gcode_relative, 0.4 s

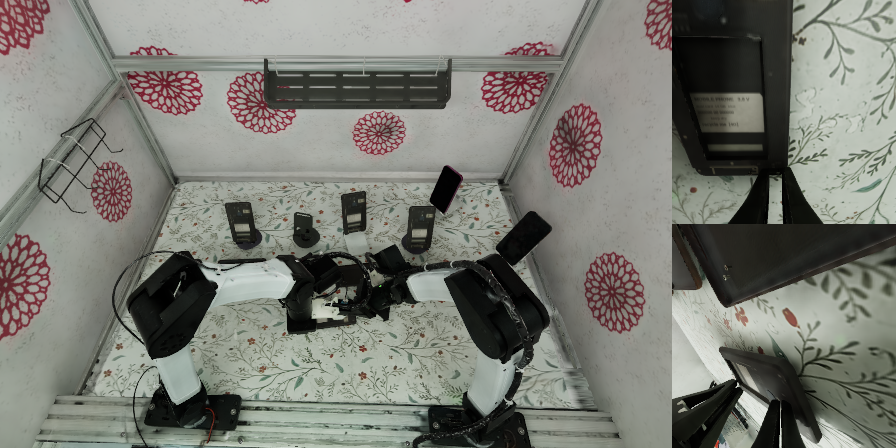R 252 -31 20, -3 70 -71, -24 -70 -67, 0. L 205 88 22, 1 2 -100, -98 -18 -1, 10. Camera -148 -35 867, 63 5 -78, 6 -100 -2

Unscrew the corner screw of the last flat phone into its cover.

T1 G91 G1 X0.0 Y0.0 Z0.0 A0.0 B0.0 C0.0 S2.0
T2 G91 G1 X0.7 Y0.3 Z-3.1 A0.1 B0.3 C0.4 S10.1
